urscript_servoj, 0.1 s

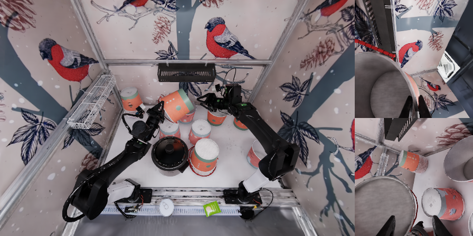R joints 18 92 92 -26 -37 48, 414 -72 344, 50 79 -35, 18 -49 -85, 46. L joints -26 66 40 45 -1 -89, 347 139 389, 85 -39 35, -32 13 94, 6. Camera -152 55 849, 66 1 -75, 1 -100 0
servoj([0.3062, 1.6100, 1.6054, -0.4612, -0.6414, 0.8456]) # right
rq_move(127) # right
servoj([-0.4462, 1.1464, 0.6988, 0.7932, -0.0113, -1.5578]) # left
rq_move(238) # left

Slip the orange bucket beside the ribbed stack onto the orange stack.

servoj([0.3302, 1.6240, 1.5896, -0.4205, -0.6247, 0.8527]) # right
rq_move(125) # right
servoj([-0.4437, 1.1442, 0.7032, 0.7866, -0.0118, -1.5575]) # left
rq_move(251) # left
